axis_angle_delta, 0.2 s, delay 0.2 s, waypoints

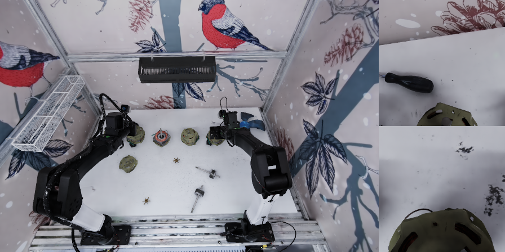R 469 -220 116, 64 18 -74, 16 -98 -10, 93. L 470 247 200, 86 -2 -52, -9 -99 -11, 31. Camera -121 -56 880, 64 0 -77, -2 -100 -1

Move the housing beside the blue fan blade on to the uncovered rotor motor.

right position: -0.1 0.2 -0.8; rotation: -0.95 0.32 0.04 0.3; gripper: 9.3
left position: 0.0 0.0 0.0; rotation: -0.81 -0.56 -0.19 0.3; gripper: 3.2
